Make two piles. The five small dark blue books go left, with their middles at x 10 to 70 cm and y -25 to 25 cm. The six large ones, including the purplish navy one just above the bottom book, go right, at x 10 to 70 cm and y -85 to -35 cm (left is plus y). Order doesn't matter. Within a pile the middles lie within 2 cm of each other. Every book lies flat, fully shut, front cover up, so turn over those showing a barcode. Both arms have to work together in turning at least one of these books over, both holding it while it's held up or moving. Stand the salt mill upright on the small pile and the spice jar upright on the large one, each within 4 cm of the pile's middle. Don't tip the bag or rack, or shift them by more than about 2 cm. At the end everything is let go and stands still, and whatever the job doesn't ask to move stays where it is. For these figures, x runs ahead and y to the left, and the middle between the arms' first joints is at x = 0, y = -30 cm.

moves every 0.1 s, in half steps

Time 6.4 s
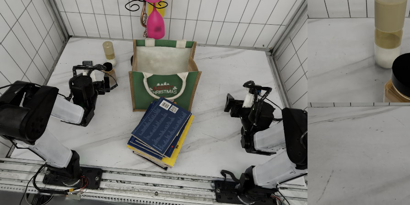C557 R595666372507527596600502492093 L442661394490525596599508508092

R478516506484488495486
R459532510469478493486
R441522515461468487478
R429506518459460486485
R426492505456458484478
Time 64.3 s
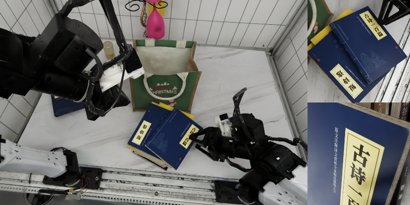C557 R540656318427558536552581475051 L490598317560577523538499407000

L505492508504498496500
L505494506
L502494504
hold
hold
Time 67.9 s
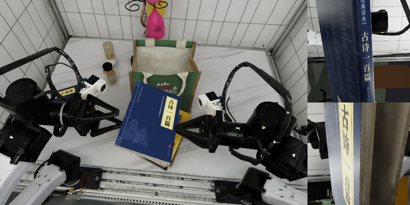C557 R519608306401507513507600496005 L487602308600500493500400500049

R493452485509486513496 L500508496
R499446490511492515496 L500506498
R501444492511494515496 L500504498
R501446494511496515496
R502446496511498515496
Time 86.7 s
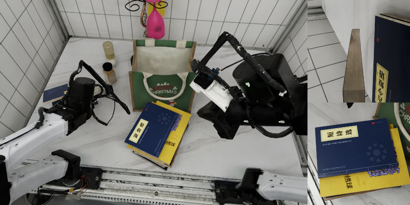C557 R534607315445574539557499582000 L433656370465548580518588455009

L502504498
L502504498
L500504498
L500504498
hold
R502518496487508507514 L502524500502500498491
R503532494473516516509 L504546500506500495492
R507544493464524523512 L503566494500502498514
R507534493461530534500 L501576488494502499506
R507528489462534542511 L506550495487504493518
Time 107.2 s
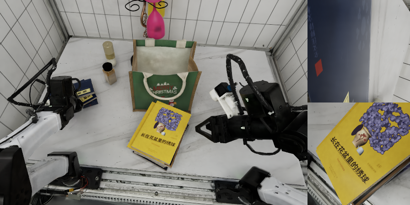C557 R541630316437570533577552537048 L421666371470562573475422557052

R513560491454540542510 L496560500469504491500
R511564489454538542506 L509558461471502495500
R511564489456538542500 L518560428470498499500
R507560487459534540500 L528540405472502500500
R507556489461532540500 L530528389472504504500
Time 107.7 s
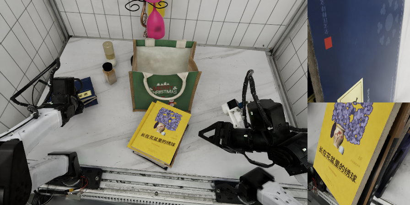C557 R546643316431564534568573499056 L423669367472568568475427563053

R505550492467528535500 L541508418471530515493
R503546492471526533500 L552502447466554527493
R501542490476518526500 L562520454451578540488
R505538492481516518500 L574518455446594549492
R501526494487508511500 L577528441442602553488
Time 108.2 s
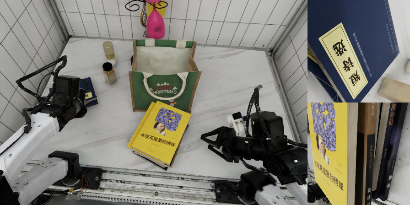C557 R549652315429559537555580478056 L434662363484571569513433573037

R497516494493502509500 L574536431440606553492
R495510494495500507500 L567542420441608555488
R497510494497500506500 L563544416440610553492
R497510494 L558542410444612553488
R497512494 L552538409446612551492
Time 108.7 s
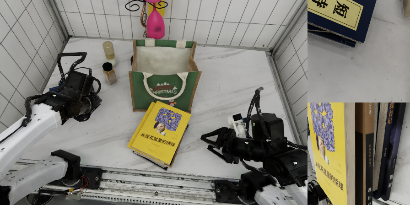C557 R549652315428558537553581476056 L447662356499582557568459561020

R498510496 L546534404450614549489
R498504498 L542530404452616546493
L538526402454616544493
L536522402454618542500
L534518403455620540494
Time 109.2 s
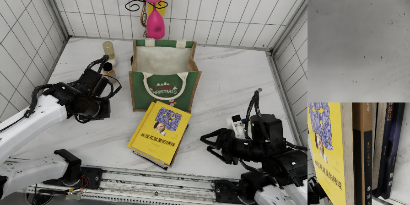C557 R548653314427558536552582475056 L459662346508592537599489505003

L530514405457620536500
L530510409459620534500
L531504415460622530500
L540498430466624525500
L547492444470624523500
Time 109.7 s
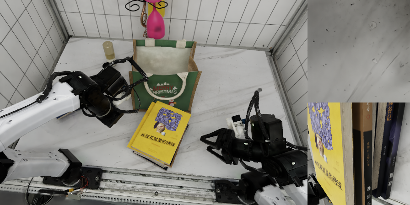C557 R548653314427558536552582475056 L471659337511598515573502432000

L563492462474618518500
L572494476475614516500
L571506486477596512500
L565514488479580512500
L532538475479548512500
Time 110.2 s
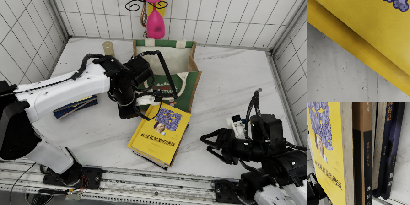C557 R548653314427558536552582475056 L489657342512599505522502402000

L505558465479522512500
L484556457481506512500
L480548456481502512500
L487532469487500509500
L492520481493498507500
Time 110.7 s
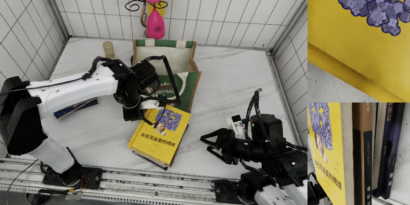C557 R548653314427558536552582475056 L491661342512599505516503401000

L488520481491496509500
L484522475489498511500
L479522472487498511500
L479522470485500511500
L479522468485500511500
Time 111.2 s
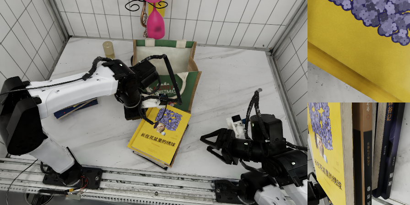C557 R548653314427558536552582475056 L492661343513599507518505402000

L479522468485500511500
L479522470485500511500
L482520474487500509500
L486512481491500507500
L493504489494500503500
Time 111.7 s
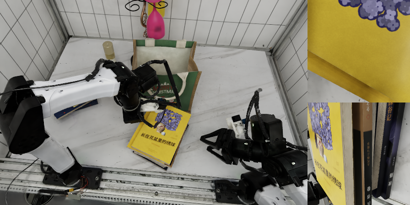C557 R548653314427558536552582475056 L489664340508600501518500402000

L499500494
hold
hold
hold
hold
L520498498502496498500
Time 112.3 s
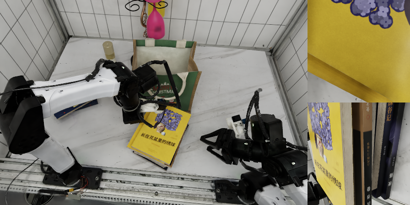C557 R548653314427558536552582475056 L489664339508600500518499402000

L539498492504492498500
R500500502 L561496485506494495500
R500498504 L575490485505494492500
R497504510502504498500 L583490481503498490500
R491508517504504498500 L579492483503498492500
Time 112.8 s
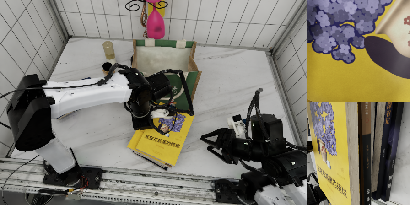C557 R548654315428558537552581475056 L498664333506600501518500402000

R482518522504504500500 L553490487501500494500
R476522524504504502500 L529488491500500496500
R472522527504506502500 L498456504
R470518529506506503500 L483424512497498494500
R467512531507506505500 L485390507494500478500
